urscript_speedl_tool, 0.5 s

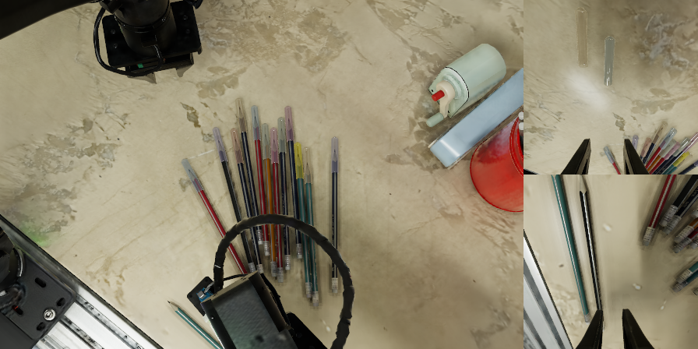R 13 704 -44, -5 99 10, 71 -4 70, 20. L -117 686 296, 3 100 -9, 97 -1 22, 29. Camera 756, 0 97 23, 100 0 0

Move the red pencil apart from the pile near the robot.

speedl(in_tool([0.107, 0.036, 0.040, 0.00, -0.01, 0.36]), a=5) # right
rq_move(199) # right
speedl(in_tool([-0.184, -0.012, 0.041, -0.01, 0.00, -0.30]), a=5) # left
rq_move(171) # left
